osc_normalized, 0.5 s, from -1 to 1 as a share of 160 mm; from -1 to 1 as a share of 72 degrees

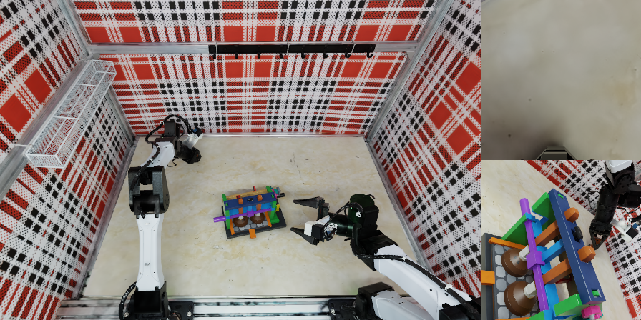R 231 -109 189, 33 92 -21, 72 -10 69, 78. L 609 255 38, 50 -38 -78, -61 -80 0, 33. Camera -121 64 886, 64 -1 -77, -1 -100 0

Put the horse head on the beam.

[0.000, 0.000, 0.000, 0.000, 0.000, 0.000, -0.75, 0.006, 0.002, 0.001, 0.001, -0.004, 0.001, 1.00]
